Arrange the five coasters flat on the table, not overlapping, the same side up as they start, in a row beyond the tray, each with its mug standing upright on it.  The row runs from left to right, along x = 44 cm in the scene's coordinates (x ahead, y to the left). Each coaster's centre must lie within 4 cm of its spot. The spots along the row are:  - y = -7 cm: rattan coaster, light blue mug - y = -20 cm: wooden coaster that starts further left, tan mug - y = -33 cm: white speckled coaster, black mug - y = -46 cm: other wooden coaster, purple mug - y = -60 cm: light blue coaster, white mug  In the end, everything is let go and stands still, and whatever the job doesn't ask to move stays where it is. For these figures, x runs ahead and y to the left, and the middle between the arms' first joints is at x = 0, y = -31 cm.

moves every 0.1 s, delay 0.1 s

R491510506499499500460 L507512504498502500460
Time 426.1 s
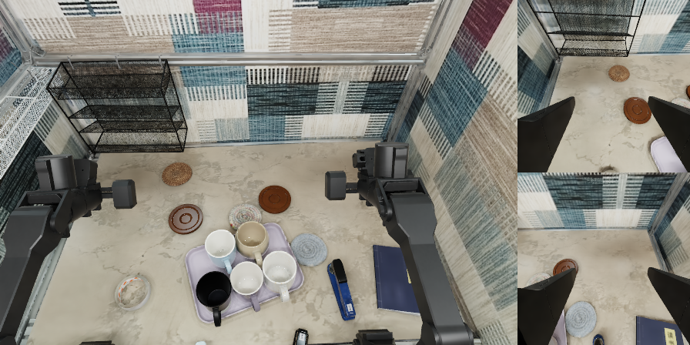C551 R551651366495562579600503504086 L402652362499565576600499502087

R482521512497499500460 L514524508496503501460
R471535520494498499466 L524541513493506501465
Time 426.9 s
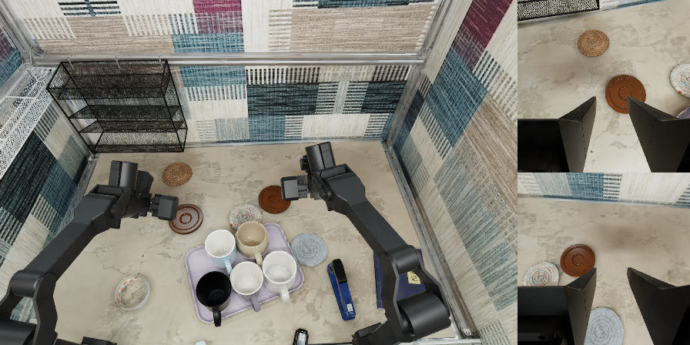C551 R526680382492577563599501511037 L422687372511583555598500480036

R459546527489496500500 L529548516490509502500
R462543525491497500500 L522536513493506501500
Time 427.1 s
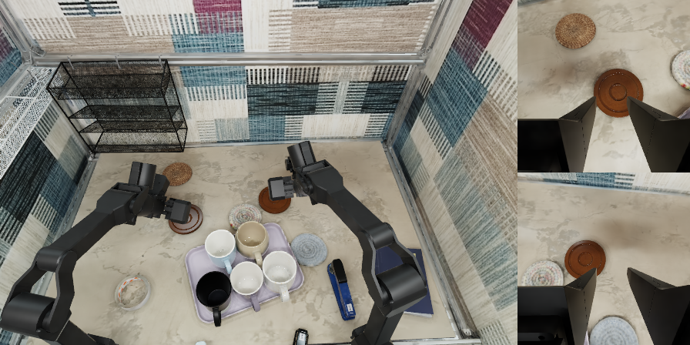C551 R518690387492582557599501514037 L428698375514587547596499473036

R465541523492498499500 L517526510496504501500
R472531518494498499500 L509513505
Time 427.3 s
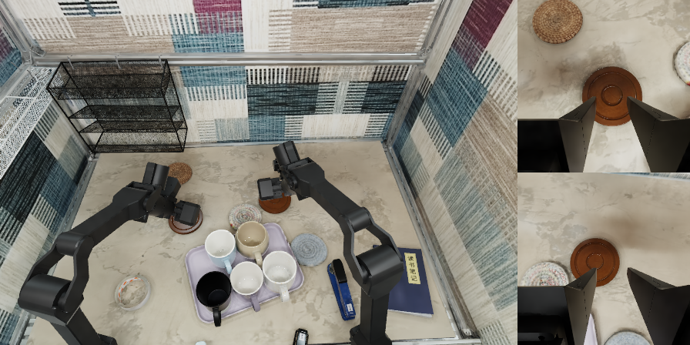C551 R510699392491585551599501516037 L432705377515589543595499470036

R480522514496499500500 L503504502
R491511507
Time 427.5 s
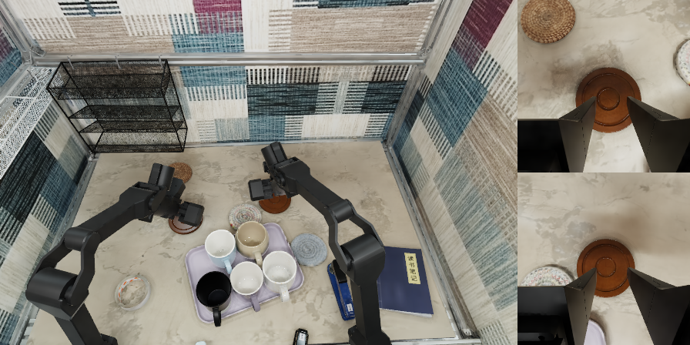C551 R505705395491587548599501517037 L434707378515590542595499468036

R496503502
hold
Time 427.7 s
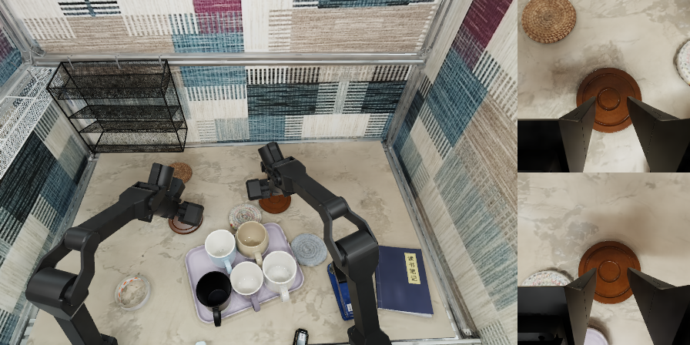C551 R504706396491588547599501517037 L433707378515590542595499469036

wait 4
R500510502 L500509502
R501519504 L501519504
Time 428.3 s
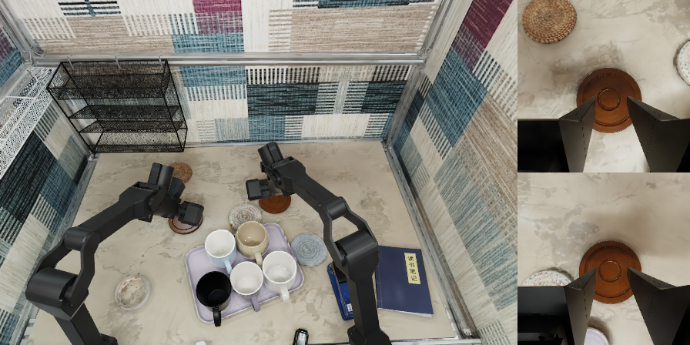C551 R503707396491588547599502517037 L433707378515589542595499469036

R501525504 L501526504
R501527504 L501526504
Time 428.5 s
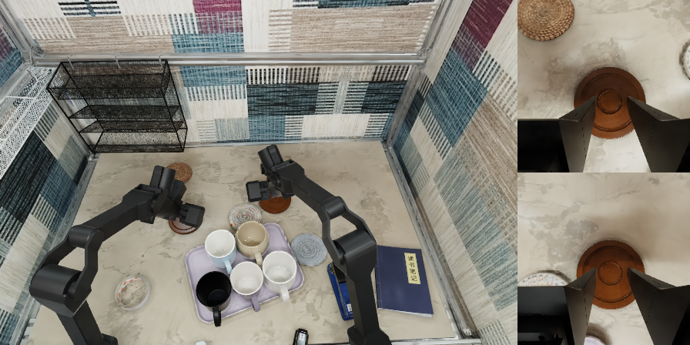C551 R504711397491588547599502516037 L434711379515589542595499469036

R501521503 L501520503
R500515502 L500514502
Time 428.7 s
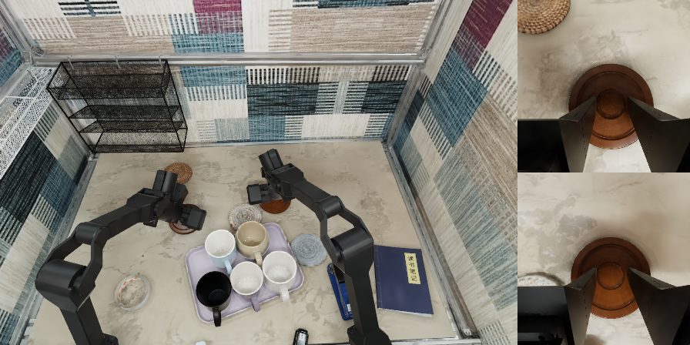C551 R504716398491588547599502516037 L434716380515589542595499469036

R500507501 L500507500
R501503500 L500503500
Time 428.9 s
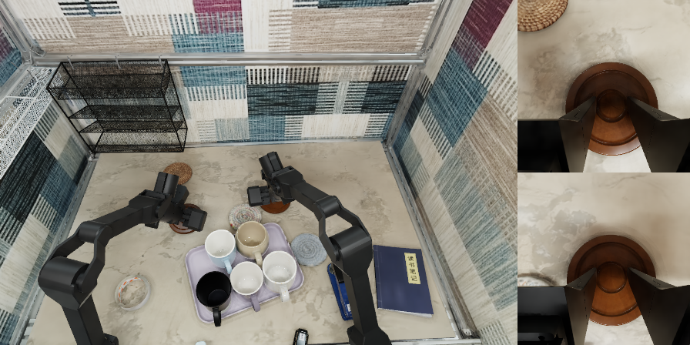C551 R504718398491588547599502516037 L434718381515589543595499469036

R501502499 L500503498
R500502499 L500502498
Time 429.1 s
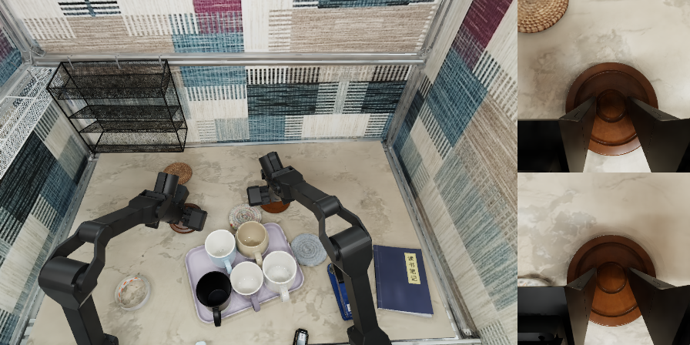C551 R504718399490587548599502516037 L434718381515589543595499469036

R500502499 L499503499
L499503499
L499503498
L499503498
R504502494 L505502500
R509504488 L511501502
R513504482 L517503502
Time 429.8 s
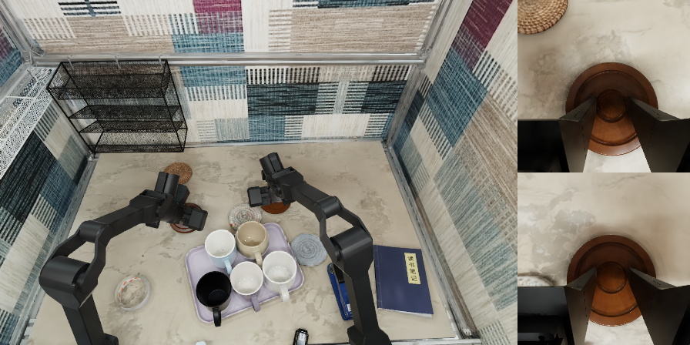C551 R505718397490587548599502516037 L435718381515589543595499468036

R516502479 L520502502
R516503477 L522502502
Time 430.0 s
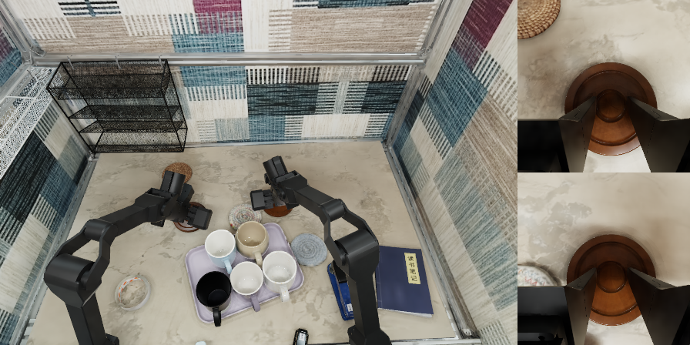C551 R507718394490587548599502516037 L439718382515589543595499468036

R516503477 L522502501
R513502481 L521501502499500499500
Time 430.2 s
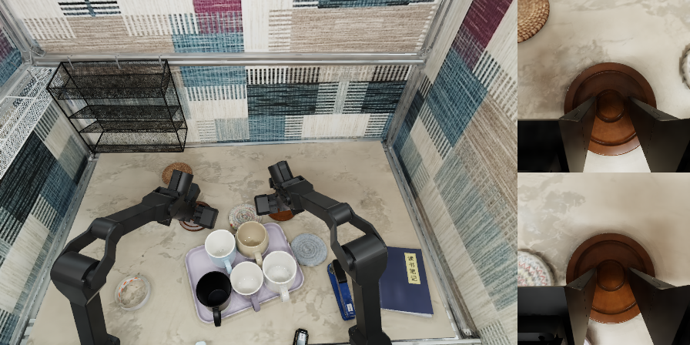C551 R510718389490587548599502516037 L443718383515589543595499468036

R511503484 L521502502
R506502492 L517502501
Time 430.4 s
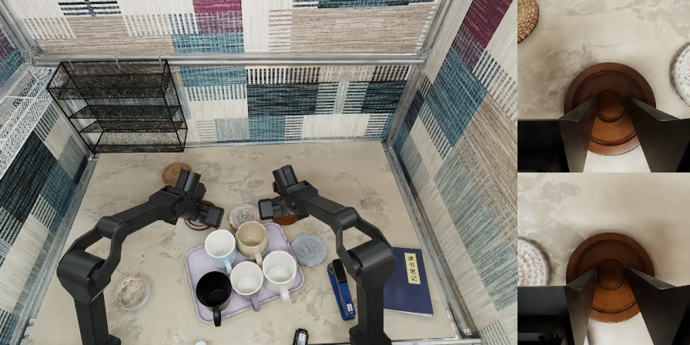C551 R513718386490587548599502516037 L447718383515589543595499468036

R502502497 L514502501
R500502499 L507502500
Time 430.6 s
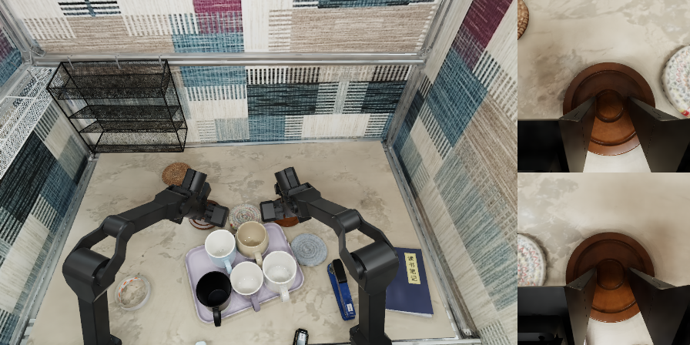C551 R514718385490587548599502517037 L451718384516589543595499468036

R501502498 L501503499
R502492496 L497491501
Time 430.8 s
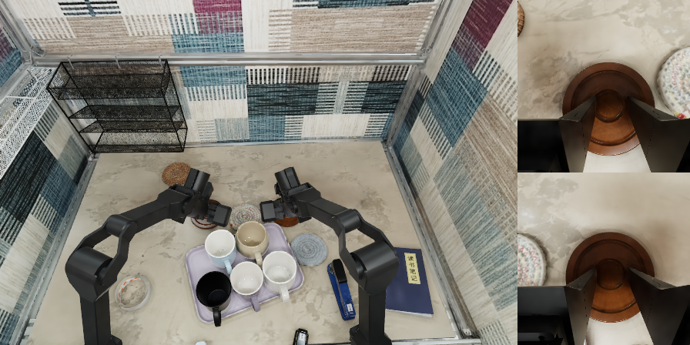C551 R514718385490587548599502517037 L452718384516589543595499468036

R503482494 L494478504
R507477486499502500500 L484473518501498500500
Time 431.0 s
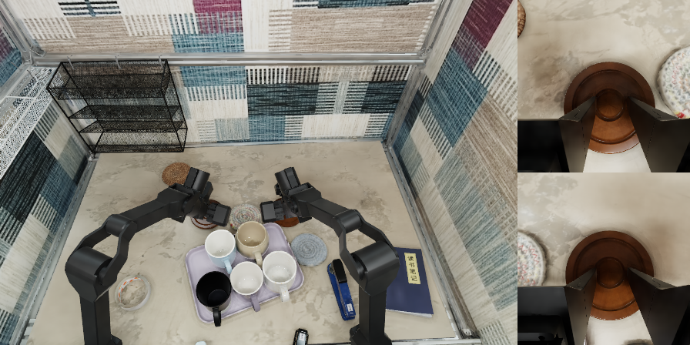C551 R514717383491588547599502516037 L451716384515590542595499469036

R511476480499504500500 L473474531502496500500
R517483467497508500500 L463483542502493500500
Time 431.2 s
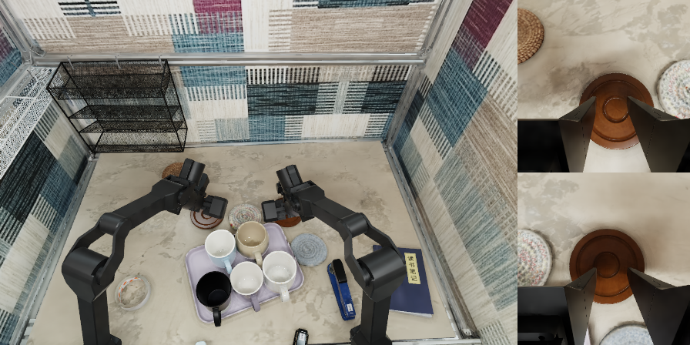C551 R516712380491588546599502515037 L448710389515589543595499470036

R522488459497511500500 L460490547503492499500
R523494457497511500500 L458495549503491499500
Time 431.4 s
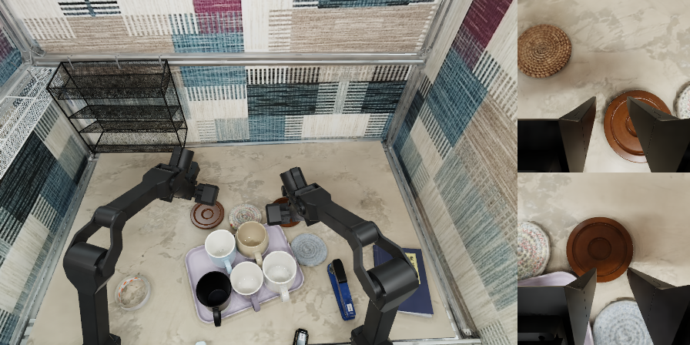C551 R520709373494590544600502509037 L440707398512588545597499475036

R521497458497510500500 L458497550503491499500
R516499468498507500500 L461498546502492500500
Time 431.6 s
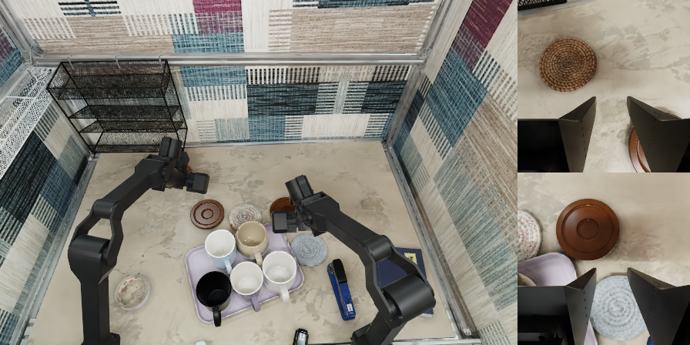C551 R524708365498591542600502502037 L431707408510587548598499482036

R512499477499505500500 L464498542502493500500
R505498490 L473499531501495500500
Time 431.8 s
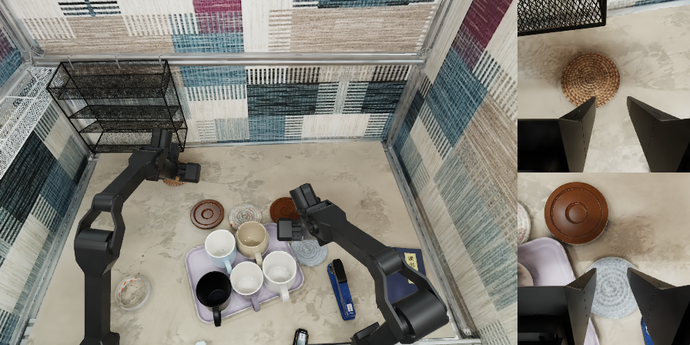C551 R527708358500591541600501497037 L424707417507587550599499487036

R502498497 L480499523501497500500
R500498500 L491500511
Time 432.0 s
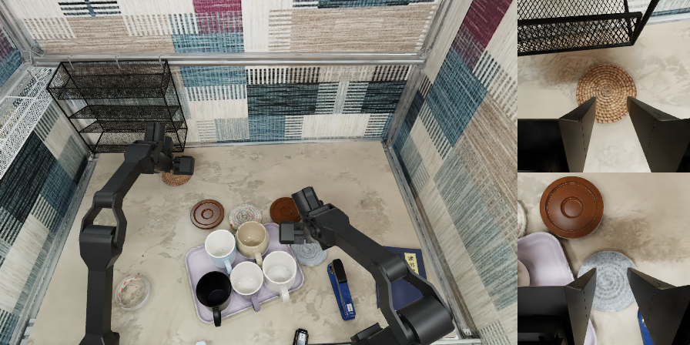C551 R528708357501591541600501496037 L418707423505586551600499491036

L497500503
hold
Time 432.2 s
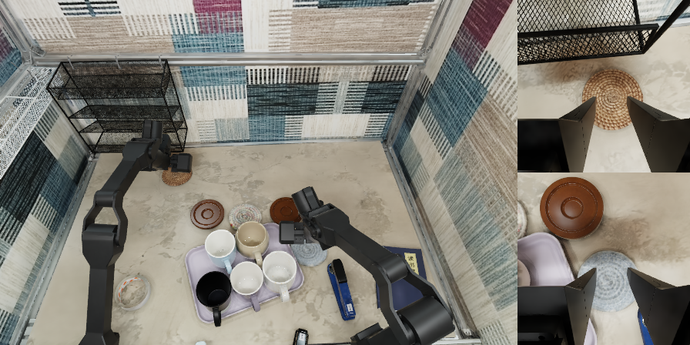C551 R528708357501591541600501496037 L417707425505586551600499491036

hold
hold
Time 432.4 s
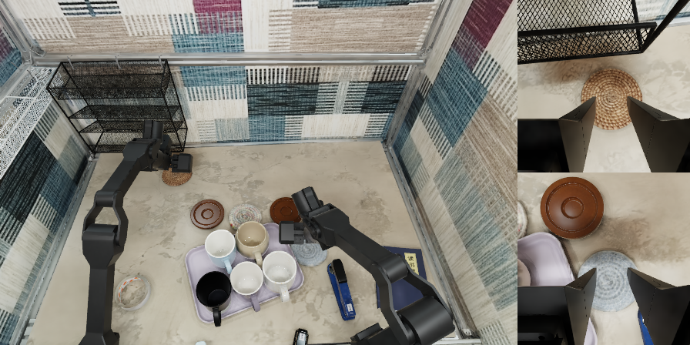C551 R528708357501591541600501496037 L417707425505586551600499491036

hold
R500509502 L501510501
R501519504 L501519502
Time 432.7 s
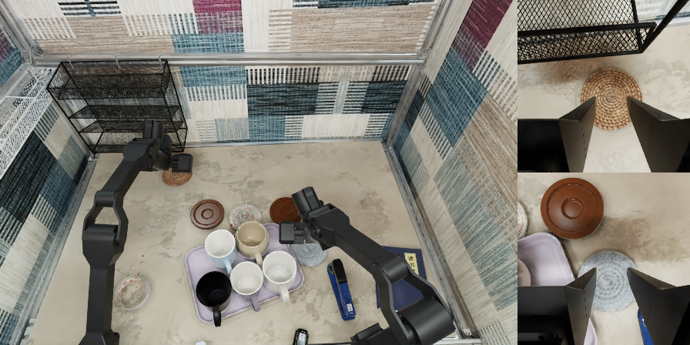C551 R528708357501591541600501496037 L417707425505586551600499491036

R501526504 L501526503
R500526504 L501527503
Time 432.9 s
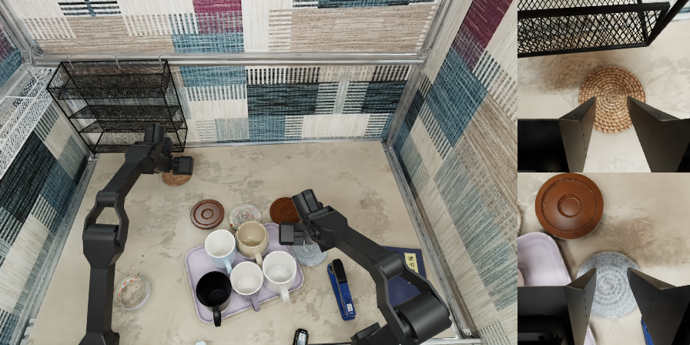C551 R528712358501591542600501495037 L417712425505586551600499491036

R500520502 L500520502
R500514502 L501514501
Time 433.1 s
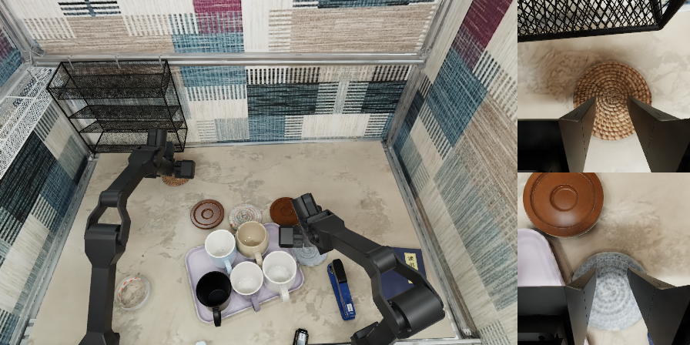C551 R528717358501591542600501495037 L417717425506586551600499491036

R500507500 L501507500
R500503500 L500503500
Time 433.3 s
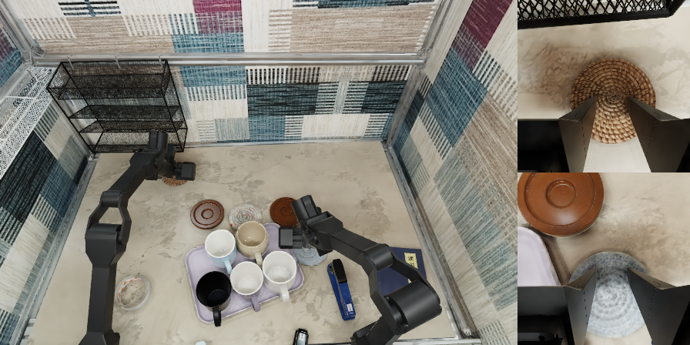C551 R528719359500591542600502495037 L418718426506586551600499491036

R504503504 L500503493
R509502510 L500503486
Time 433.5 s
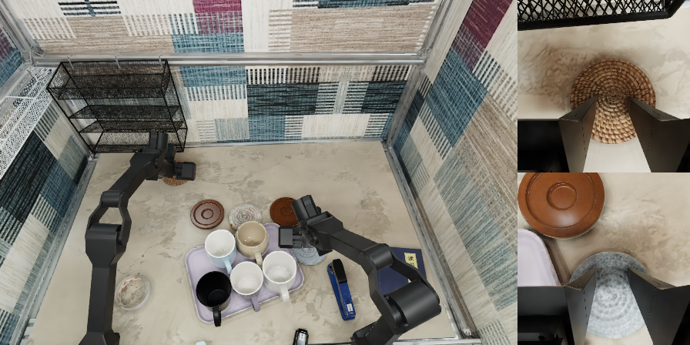C551 R528719359500590543600502495037 L418718425506586551600499491036

R515502519 L499505476
R517502525 L499505470
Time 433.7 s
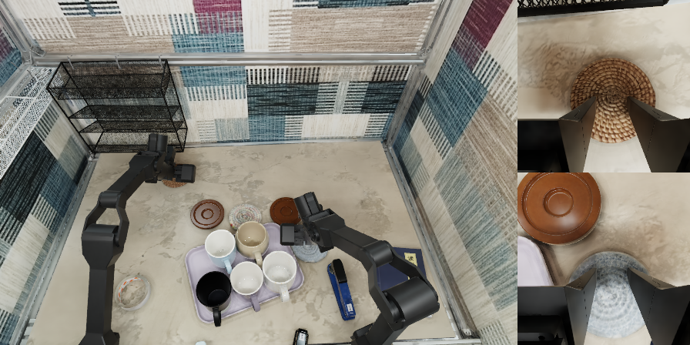C551 R530719362500591543600502495037 L418718422506586552600499490036

R518502527 L500505466
R519503527 L500505464
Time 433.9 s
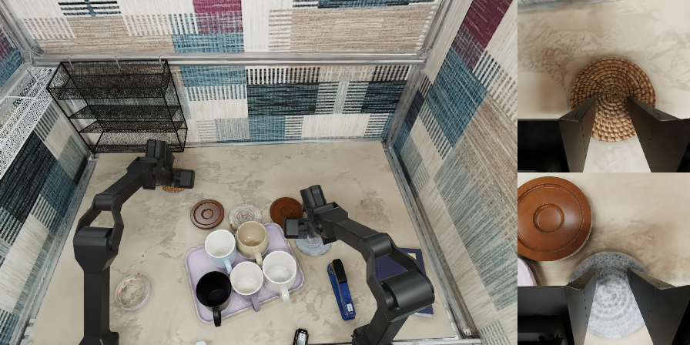C551 R533719368500591542600502495037 L418718416506585552600499490036

R519502528 L499505463
R519502528 L499504464
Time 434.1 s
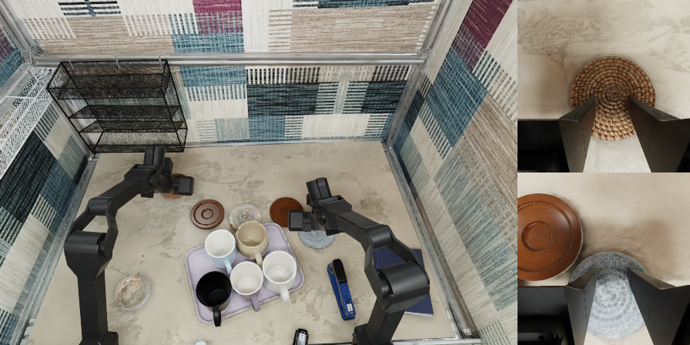C551 R537719374500591542600502495037 L418718409506585552600499490036

R519502527 L499505464
R518502527 L500506464
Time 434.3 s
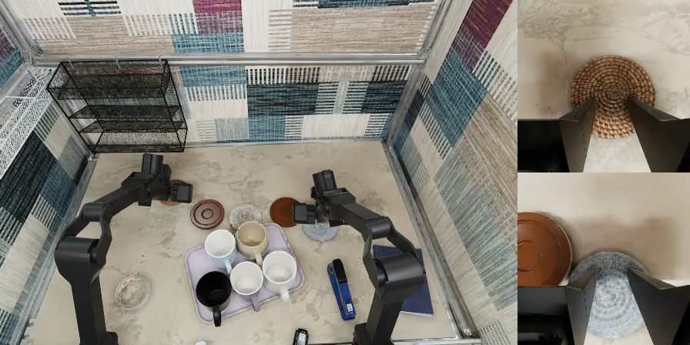C551 R541719380500591542600502495037 L418718402506585552600499490036

R517502526 L500505465
R517503525 L500504464
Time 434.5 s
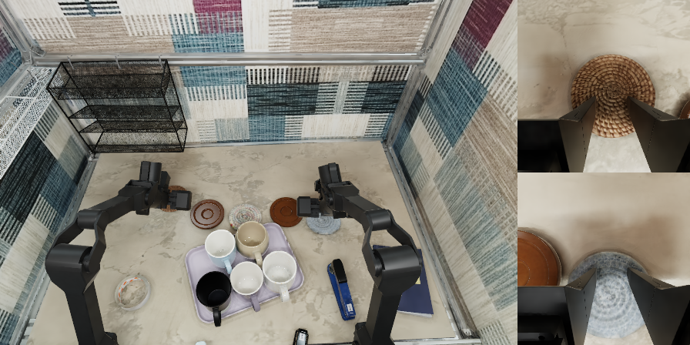C551 R544719385500591542600502495037 L418718395506585552600499490036

R514503519 L499505465
R510502514 L500505468
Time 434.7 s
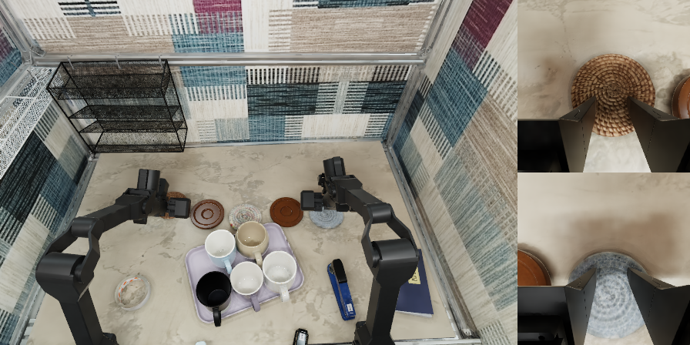C551 R547719390500591542600502495037 L418718388506585552600499490036

R505503506 L499504475
R502503502 L499504480
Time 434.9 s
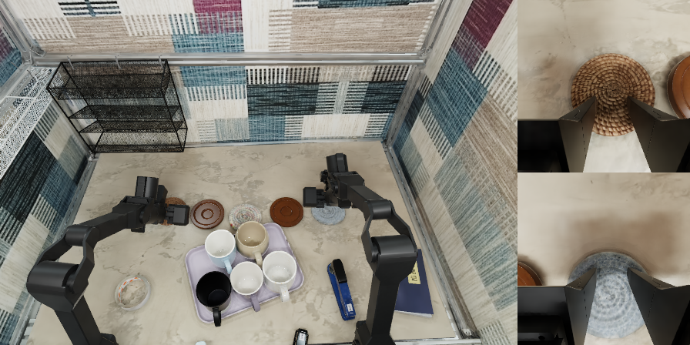C551 R549719393500591542600502495037 L418718383506585552600499490036

R500503499 L500504489
R500503499 L500504495
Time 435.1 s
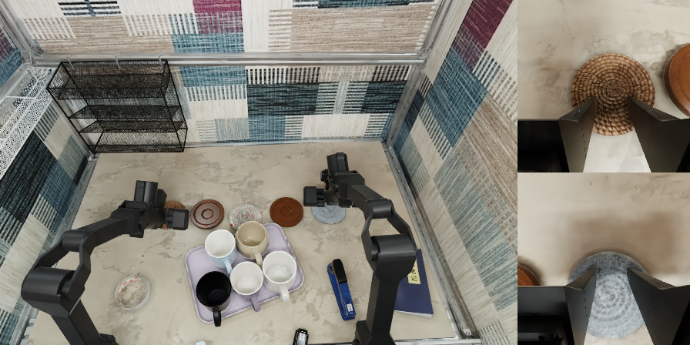C551 R549719393500591542600502495037 L418718380506585553600499490036

R500488497 L499488497
R500474495 L499474497
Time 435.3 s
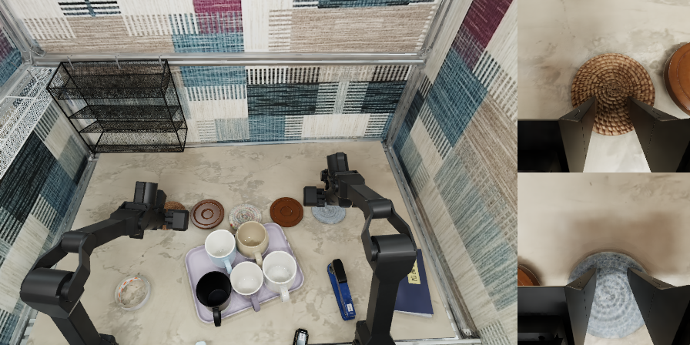C551 R549719393500591542600502495037 L418718379506585552600499490036

R498456492500498499495 L501455498497501500500
R496445488500496499495 L502445497496501501500
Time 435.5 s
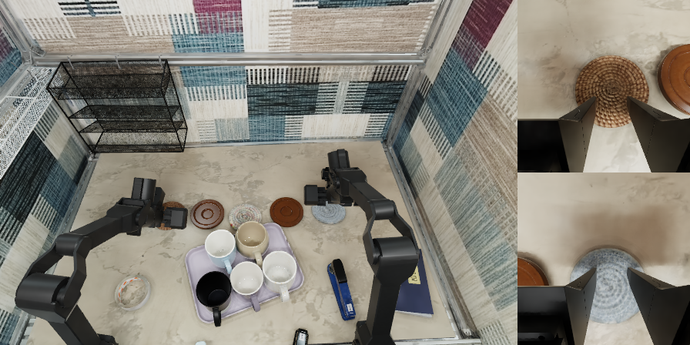C551 R549713391500592540600502495034 L418712378506586551600499490036

R487451473499495500500 L512450487495502501500
R478462460498494500500 L522461479494502501500
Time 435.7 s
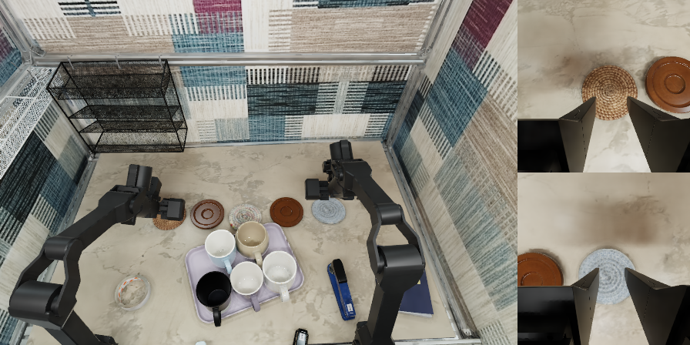C551 R548702388500592540600501498031 L419701377506588548599499489036

R470479449497493500500 L535475468493502501500
R468490444497493500500 L542483461492502501500
